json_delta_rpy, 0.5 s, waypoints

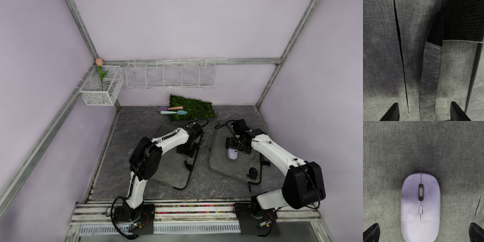R 309 -254 109, 33 -10 -94, -24 -97 2, 91. L 293 36 58, 5 0 -100, -36 -93 -2, 51. Camera -119 72 875, 64 -1 -77, -2 -100 0

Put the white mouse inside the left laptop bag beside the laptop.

{"right": {"position": {"x": 5.7, "y": 2.9, "z": -27.1}, "rotation": {"roll": 0.5, "pitch": -0.9, "yaw": 1.6}, "grip": 1.00}, "left": {"position": {"x": 7.7, "y": -7.5, "z": -11.4}, "rotation": {"roll": -1.0, "pitch": -1.0, "yaw": 0.4}, "grip": 0.55}}
